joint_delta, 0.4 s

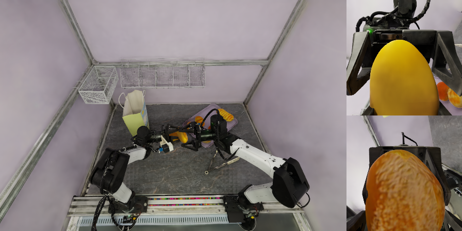R joints 32 81 54 10 -59 95, 248 16 282, -3 99 -14, -34 -14 -93, 92. L joints -22 92 38 69 64 56, 282 28 268, 5 -99 11, -34 -12 -93, 60. Camera -114 68 900, 64 -1 -77, -2 -100 0

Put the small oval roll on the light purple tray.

R505509502514522520485 L500500500500500500496
